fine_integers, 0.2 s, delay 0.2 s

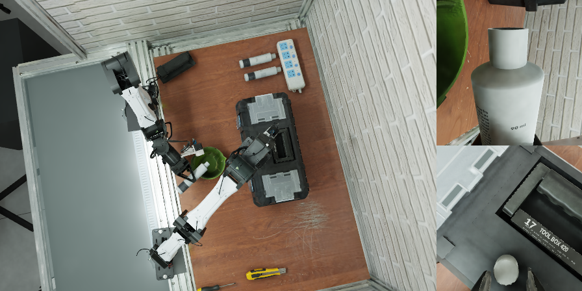R 420 64 205, 40 35 -85, 66 -75 -1, 33. L 156 -18 126, 56 -77 -31, 20 -24 95, 34. Camera 260 -65 1332, 1 13 -99, 99 -12 -1
42016,6419,20544,-26592,-9955,-7653,3332,15630,-1848,12623,18071,6059,4150,3416

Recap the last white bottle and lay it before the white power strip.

42307,6942,20271,-26545,-9862,-7812,3332,15625,-1833,12574,18093,6061,4151,0
